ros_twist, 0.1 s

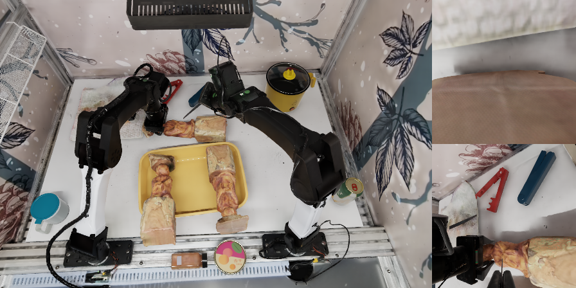R 435 -41 214, 63 41 -66, -10 -80 -59, 1. L 451 143 31, 8 -1 -100, 99 -13 8, 52. Camera -129 -45 883, 50 -3 -86, -4 -100 1

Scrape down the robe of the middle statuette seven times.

right_twist: {linear: {x: 0.003, y: 0.002, z: 0.004}, angular: {x: 0.00, y: 0.00, z: 0.00}}
right_gripper: {position: 0.000}
left_twist: {linear: {x: 0.000, y: 0.000, z: 0.000}, angular: {x: 0.00, y: 0.00, z: 0.00}}
left_gripper: {position: 0.012}
